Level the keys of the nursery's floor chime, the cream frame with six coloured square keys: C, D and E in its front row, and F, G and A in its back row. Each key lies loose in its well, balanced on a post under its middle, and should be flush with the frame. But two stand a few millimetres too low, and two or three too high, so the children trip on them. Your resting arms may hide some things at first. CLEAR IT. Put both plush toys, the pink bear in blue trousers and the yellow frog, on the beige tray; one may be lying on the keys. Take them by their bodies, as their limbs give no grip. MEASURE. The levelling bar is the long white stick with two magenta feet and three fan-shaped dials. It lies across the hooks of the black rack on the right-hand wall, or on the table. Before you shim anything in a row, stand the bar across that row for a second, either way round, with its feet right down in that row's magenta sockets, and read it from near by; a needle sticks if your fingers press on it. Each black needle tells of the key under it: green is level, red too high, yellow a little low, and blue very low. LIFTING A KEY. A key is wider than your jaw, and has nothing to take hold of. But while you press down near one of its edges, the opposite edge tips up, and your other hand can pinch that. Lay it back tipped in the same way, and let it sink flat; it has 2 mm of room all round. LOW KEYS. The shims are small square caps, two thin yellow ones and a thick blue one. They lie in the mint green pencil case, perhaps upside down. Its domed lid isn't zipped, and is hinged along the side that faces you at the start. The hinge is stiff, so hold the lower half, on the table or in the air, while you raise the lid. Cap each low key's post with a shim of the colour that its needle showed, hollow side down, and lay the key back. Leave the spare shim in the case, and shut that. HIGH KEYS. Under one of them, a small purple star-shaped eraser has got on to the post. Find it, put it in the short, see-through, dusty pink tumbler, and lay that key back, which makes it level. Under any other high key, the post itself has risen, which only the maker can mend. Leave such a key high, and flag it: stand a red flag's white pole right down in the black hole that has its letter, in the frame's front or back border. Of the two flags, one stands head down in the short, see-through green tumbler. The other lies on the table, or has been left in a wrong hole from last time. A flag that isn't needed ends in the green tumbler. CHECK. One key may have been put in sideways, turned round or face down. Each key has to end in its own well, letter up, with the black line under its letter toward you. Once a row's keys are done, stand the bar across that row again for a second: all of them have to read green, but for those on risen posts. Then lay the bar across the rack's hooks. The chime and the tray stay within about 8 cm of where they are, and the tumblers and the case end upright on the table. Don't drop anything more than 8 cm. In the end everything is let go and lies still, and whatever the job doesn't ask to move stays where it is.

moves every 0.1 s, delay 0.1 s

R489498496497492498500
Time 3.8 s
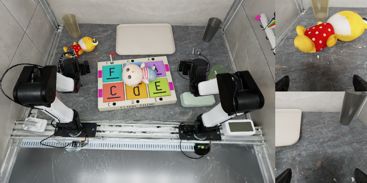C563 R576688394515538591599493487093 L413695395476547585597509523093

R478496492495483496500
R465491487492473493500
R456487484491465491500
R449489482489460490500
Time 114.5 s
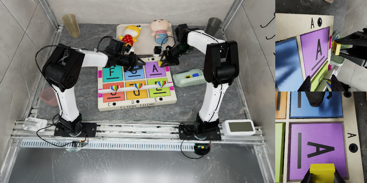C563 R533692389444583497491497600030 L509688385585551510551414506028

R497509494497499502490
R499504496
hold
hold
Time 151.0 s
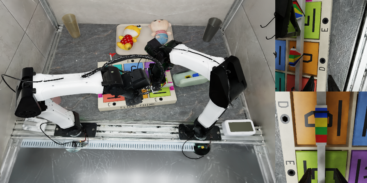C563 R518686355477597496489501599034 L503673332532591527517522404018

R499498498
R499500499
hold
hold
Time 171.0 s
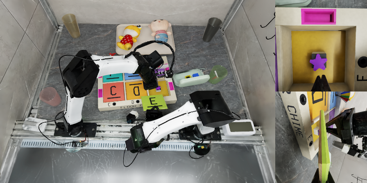C563 R522679320518549585495414550008 L524696356537593502511498401000

L505490503503500497500
L503496501
L503499500
L502499500
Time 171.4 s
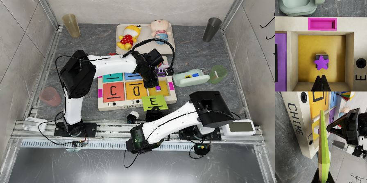C563 R522679319518548585494414550008 L525693357540592506512501401000

hold
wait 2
L500499500500500500540
L500499500500500500540
L500499500500500500531
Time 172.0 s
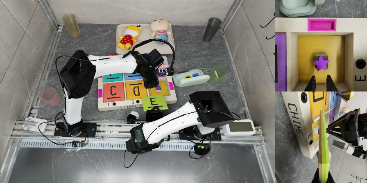C563 R522679319518548586494414550008 L525693357540592506512501401039

L500500500500500500506
hold
hold
hold
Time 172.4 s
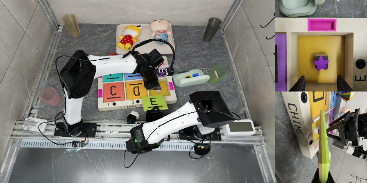C563 R522679319518548586494414550008 L525693357540591506512501401045

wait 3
L503505500
L505510501
L505510501
L505515501
L504519500
L504522500
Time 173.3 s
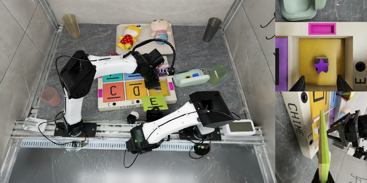C563 R522679319518548586494414550008 L527692357542590507512502401045

L502523499498500502500
L501526499497500503500
L500526498497499503500
L500528498497499504500
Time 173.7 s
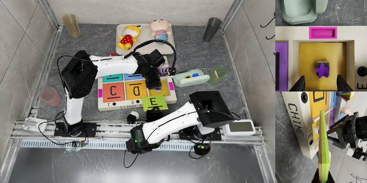C563 R522679319518549586494414550008 L528694358543590508511503401045

L500528497497500504500
L499526497497500504500
L498524497497500504500
L497521497497500503500
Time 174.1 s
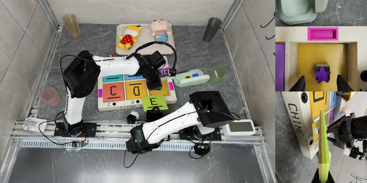C563 R522679319518549586494414550008 L529696358543590507511502401045

L497520497497500503500
L497520497497500503500
L496521497497500504500
L496519496497500504500
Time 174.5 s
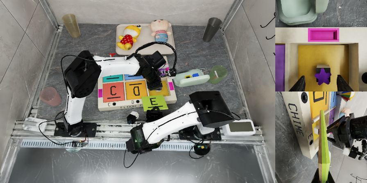C563 R522679319518549586494414550008 L530697358543590507511502401045

L496513496498500503500
L498505498
hold
hold
